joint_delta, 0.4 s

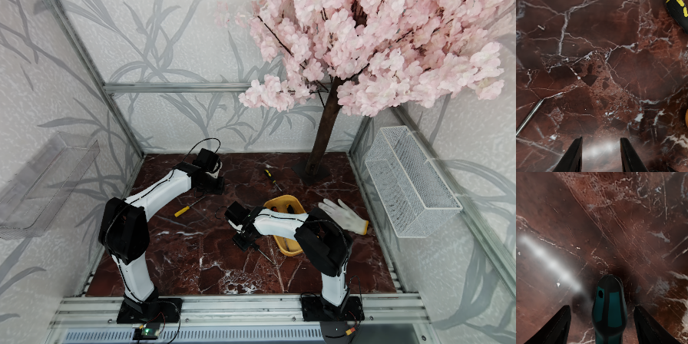R joints 51 107 67 -36 2 5, 241 -10 21, 17 16 -97, 73 -69 1, 58. L joints -25 108 88 -44 2 -16, 416 104 125, 38 -22 -90, -20 -97 15, 35. Camera -125 -58 884, 64 0 -77, -1 -100 0

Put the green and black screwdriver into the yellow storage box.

R492503489520490487499 L500500500500500500501
